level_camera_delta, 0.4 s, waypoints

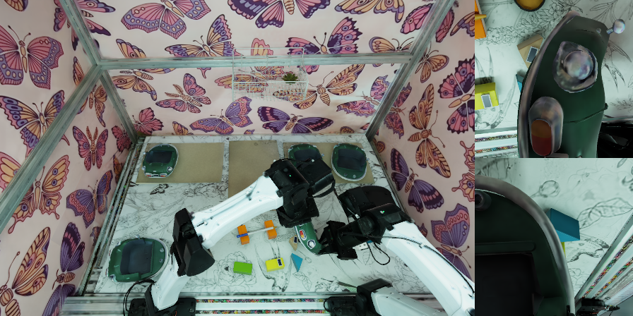R 239 752 259, -48 88 -1, 9 4 -100, 19. L 168 666 309, 30 95 4, 95 -30 13, 11. Camera 883, -1 77 63, 100 2 0

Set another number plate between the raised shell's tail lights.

R504505498498501497481 L508515500500500500489
